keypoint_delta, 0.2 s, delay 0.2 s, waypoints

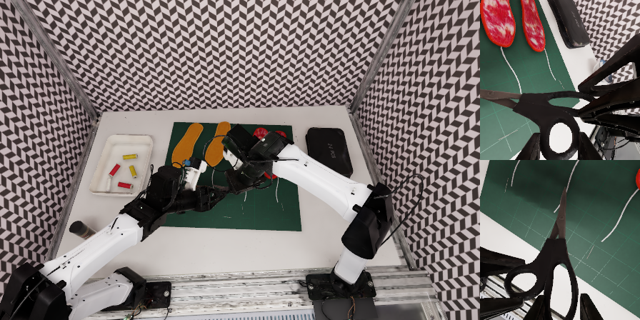R -7 698 349, -32 94 6, 84 26 47, 29. L -58 710 332, 80 47 37, 60 -70 -39, 33. Camera 877, 1 84 54, 100 -1 0

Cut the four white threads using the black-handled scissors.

R499502500526507514478493486 L499502500481524512520479485
